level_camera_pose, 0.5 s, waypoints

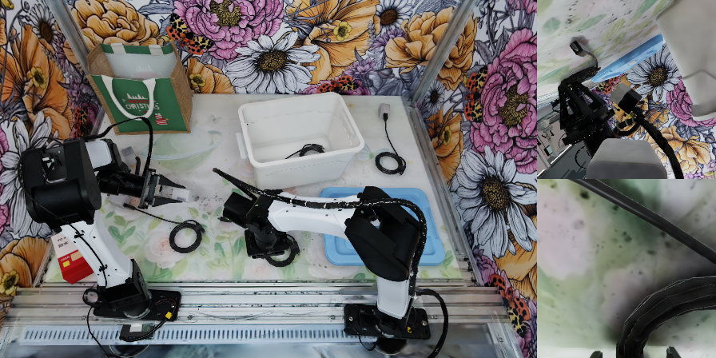R 14 822 313, 2 100 3, 99 -2 17, 34. L -219 728 433, 94 34 0, 19 -51 84, 34. Camera 844, 2 83 55, 100 -2 0
R503705328502600503599498517034 L445682358594534500519449584034

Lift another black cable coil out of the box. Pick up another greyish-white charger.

R500697332489599505594508533034 L445682358594534500518450584000
